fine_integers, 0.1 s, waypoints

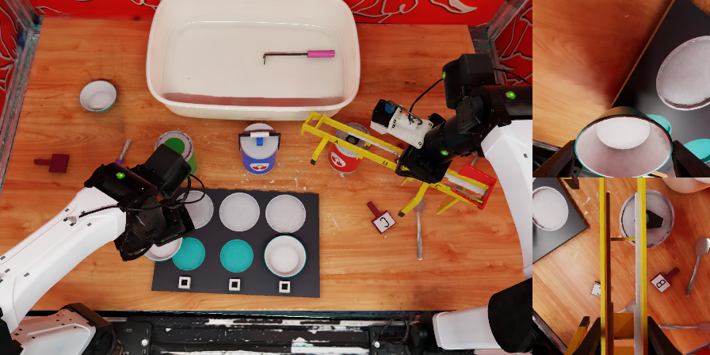R 303 -251 173, 13 22 -97, 85 -53 0, 36. L 181 194 70, -2 1 -100, 44 -90 -2, 81. Camera -12 18 860, 38 -3 -93, 1 -100 3
30264,-25075,17274,-26224,-14469,-3373,3584,18103,19416,6973,-30475,-7091,231,8084

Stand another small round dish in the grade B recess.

30262,-25038,17266,-26189,-14524,-3305,0,17897,15721,7745,-30405,-7738,20,4006
